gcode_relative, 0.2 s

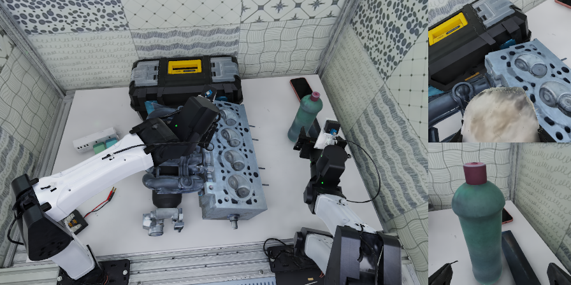R 331 -400 163, 95 -28 -17, -28 -96 0, 87. L 342 -32 253, 76 -19 -62, -42 -87 -25, 55. Camera -90 -45 826, 53 -3 -85, -8 -100 -1

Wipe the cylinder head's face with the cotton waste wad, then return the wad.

T1 G91 G1 X0.0 Y0.0 Z0.0 A0.0 B0.0 C0.0 S87.8
T2 G91 G1 X-43.2 Y-29.1 Z-4.7 A2.0 B1.5 C-6.5 S49.3
